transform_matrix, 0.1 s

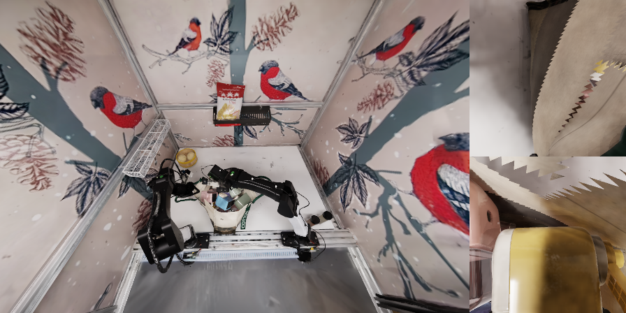R 278 139 164, 43 27 -86, 90 -5 43, 61. L 220 276 177, 25 -55 -79, -6 -83 56, 11. Camera -120 59 884, 65 -1 -76, -2 -100 0
right matrix: -0.070 0.900 0.431 0.278 0.963 -0.052 0.265 0.139 0.261 0.433 -0.863 0.164; gripper: 0.061
left matrix: 0.965 -0.058 0.255 0.220 0.097 -0.826 -0.555 0.276 0.243 0.560 -0.792 0.177; gripper: 0.011

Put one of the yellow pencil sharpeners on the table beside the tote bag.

right matrix: -0.058 0.904 0.423 0.276 0.968 -0.051 0.244 0.133 0.242 0.424 -0.873 0.170; gripper: 0.021
left matrix: 0.965 -0.057 0.256 0.221 0.092 -0.839 -0.536 0.278 0.245 0.541 -0.805 0.175; gripper: 0.005
